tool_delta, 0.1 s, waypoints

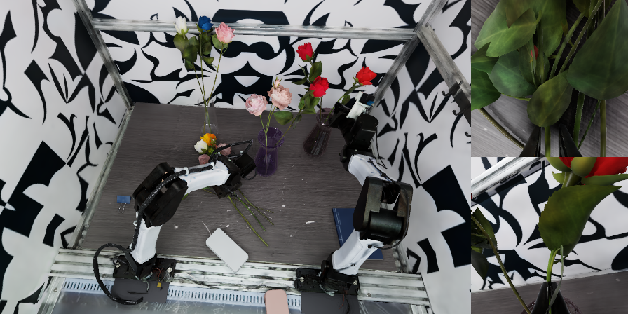R 377 667 648, -9 7 99, 93 38 5, 2. L -35 914 432, -12 96 24, 85 -3 53, 16. Camera 928, 1 84 54, 100 -1 0

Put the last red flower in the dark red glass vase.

R494502502500499500498 L498497503500500500499
